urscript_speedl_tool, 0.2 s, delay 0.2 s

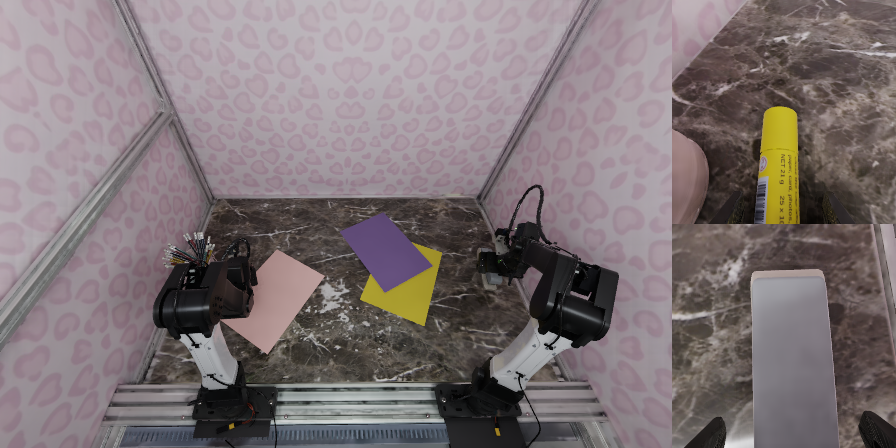R 530 805 493, 7 92 39, 99 -1 -16, 75. L -326 827 497, -39 52 76, 92 14 37, 46. Camera 847, 1 76 65, 100 -1 0

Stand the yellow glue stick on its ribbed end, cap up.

speedl(in_tool([0.083, -0.001, -0.158, 0.09, 0.33, 0.01]), a=5) # right
rq_move(40) # right
speedl(in_tool([0.000, 0.001, -0.001, 0.00, 0.00, 0.00]), a=5) # left
rq_move(124) # left
